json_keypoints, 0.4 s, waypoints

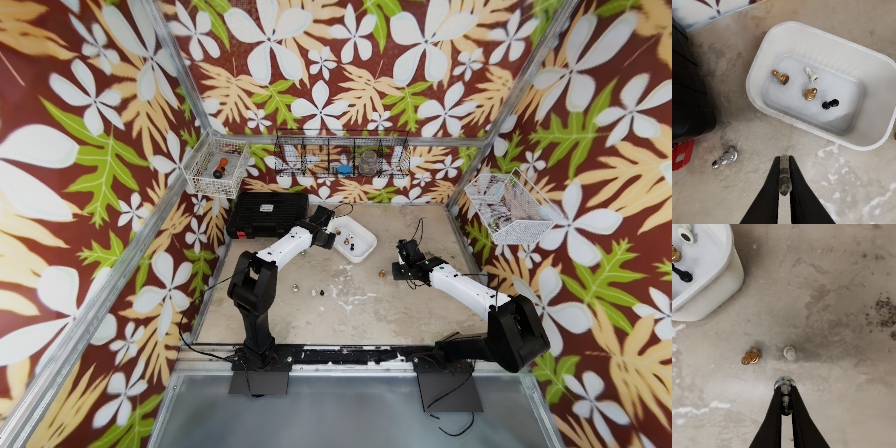R 299 -197 86, 45 3 -89, 8 -100 0, 12. L 417 99 124, 46 -20 -86, -40 -92 1, 11. Camera -116 66 895, 63 -1 -78, 0 -100 1
{"right": {"points": [244.8, -201.0, 193.3, 297.7, -181.1, 86.2, 300.3, -213.0, 86.4]}, "left": {"points": [361.9, 123.9, 228.2, 410.9, 85.1, 124.6, 423.2, 113.7, 124.3]}}

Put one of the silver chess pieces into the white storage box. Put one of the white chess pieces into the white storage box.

{"right": {"points": [244.9, -201.0, 193.3, 298.4, -187.0, 86.4, 300.0, -206.9, 86.5]}, "left": {"points": [416.1, 28.6, 215.1, 461.3, -13.0, 111.5, 472.3, 3.8, 111.5]}}
